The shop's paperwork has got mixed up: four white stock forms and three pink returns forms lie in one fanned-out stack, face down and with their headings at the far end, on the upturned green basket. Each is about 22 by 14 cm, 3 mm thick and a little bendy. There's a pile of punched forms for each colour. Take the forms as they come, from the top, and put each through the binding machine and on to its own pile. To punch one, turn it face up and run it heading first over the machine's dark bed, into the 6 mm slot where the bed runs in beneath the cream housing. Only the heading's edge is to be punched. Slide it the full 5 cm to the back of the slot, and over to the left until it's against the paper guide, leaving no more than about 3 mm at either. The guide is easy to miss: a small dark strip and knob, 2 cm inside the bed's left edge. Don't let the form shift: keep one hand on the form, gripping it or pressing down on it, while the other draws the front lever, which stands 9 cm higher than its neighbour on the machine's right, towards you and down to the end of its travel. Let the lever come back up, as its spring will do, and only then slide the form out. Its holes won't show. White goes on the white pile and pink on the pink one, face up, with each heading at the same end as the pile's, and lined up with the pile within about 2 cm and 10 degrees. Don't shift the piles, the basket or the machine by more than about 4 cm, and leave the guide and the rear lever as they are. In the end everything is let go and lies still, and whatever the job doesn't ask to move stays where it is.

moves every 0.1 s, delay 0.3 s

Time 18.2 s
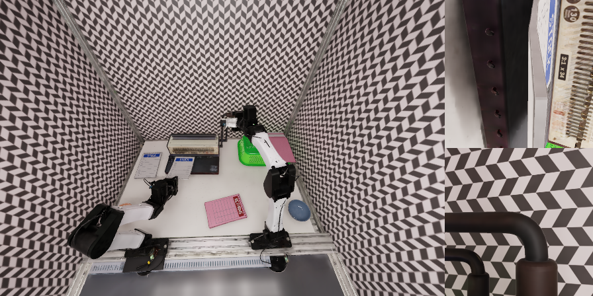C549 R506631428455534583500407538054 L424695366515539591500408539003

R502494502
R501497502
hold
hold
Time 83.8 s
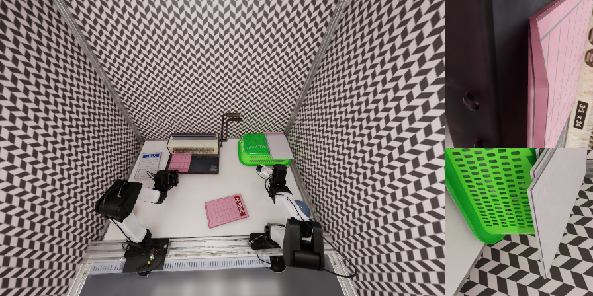C549 R576680373538543582515410540031 L420703383514543589500410544003

R505487501505503500500 L497494505
R504488501504503500500 L497495505
R502489501504502500500 L496494505
R502490501504501500500 L497494505
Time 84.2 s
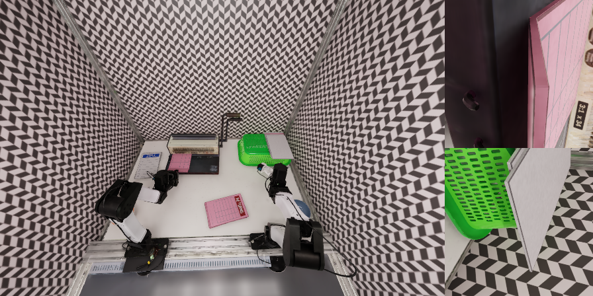C549 R577677373541539583515408536031 L420703383514543589500410544003

R501491501503500500500 L497494505
R500493501 L497494505
R499496501 L496494505
R499498502 L496494505
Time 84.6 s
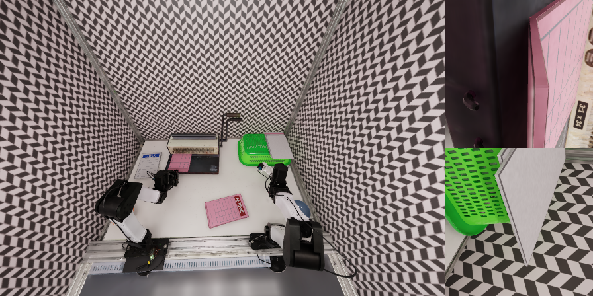C549 R578676373543537583515407534031 L420703383514543589500410544003

R499498502 L497494505
R499498502 L497494505
L496494505
L497495505
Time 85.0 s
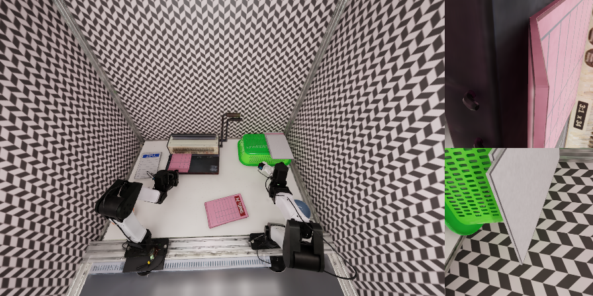C549 R578675373543536583515407533031 L420703383514543589500410544003

R499502500 L497494505
R499502500 L497494505
R499502500 L496495505
R499502500 L496494505
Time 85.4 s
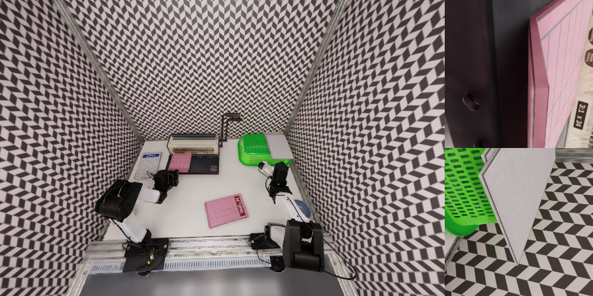C549 R578674374543535583515406532031 L420703383514543589500410544003

L497494505
L497494505
L496495505
L497495505
R501506502501499499505 L498494504
R501510505502498498505 L499495503
R502521514507495495500 L503494499502500500499
R502532520511492491500 L507494495503502500499
R502533526515490489500 L512493485503503500499
R501517532521489488500 L517492476503504500499
R499488536526491489500 L517491463502503500499
